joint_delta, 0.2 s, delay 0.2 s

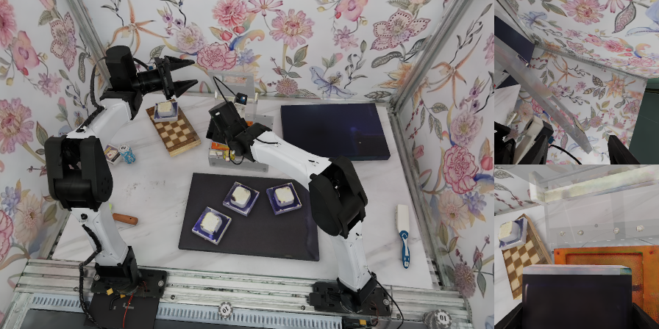R joints 47 120 101 -24 21 44, 435 70 167, 73 25 -64, 3 -94 -34, 87. L joints 2 110 89 13 65 -102, 505 173 322, 45 -89 -5, 29 9 95, 54. Camera -149 -29 865, 55 4 -83, 7 -100 1

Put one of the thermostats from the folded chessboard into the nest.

R515552576426610466484 L493531552453512475501
